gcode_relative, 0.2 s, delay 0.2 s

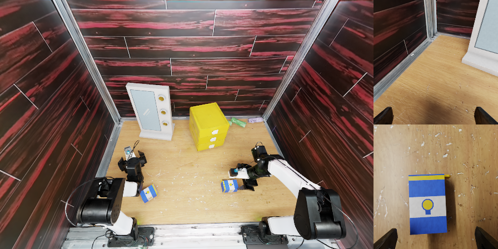R 230 -220 84, 3 48 -88, 100 2 4, 81. L 371 368 103, 85 44 -29, 45 -89 -5, 87. Camera -76 60 882, 66 -2 -75, -2 -100 1

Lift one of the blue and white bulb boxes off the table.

T1 G91 G1 X0.1 Y0.5 Z-0.2 A-0.1 B0.0 C0.0 S80.0
